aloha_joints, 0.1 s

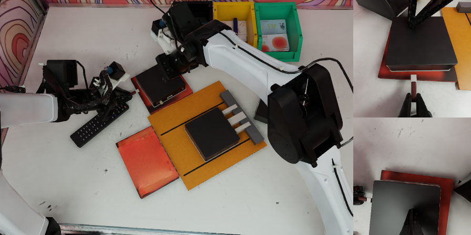R joints 36 143 123 -41 -15 6, 457 81 53, 24 50 -83, 59 -76 -28, 0. L joints -2 108 47 7 42 42, 391 186 29, 43 -67 -61, -84 -55 1, 6. Camera 18 3 696, 42 6 -91, 2 -100 -5
[-0.031, 1.892, 0.825, 0.126, 0.732, 0.732, 0.06, 0.626, 2.494, 2.145, -0.722, -0.265, 0.100, 0.00]

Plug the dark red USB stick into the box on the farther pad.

[-0.043, 1.903, 0.830, 0.138, 0.732, 0.706, 0.00, 0.625, 2.500, 2.128, -0.726, -0.264, 0.099, 0.00]
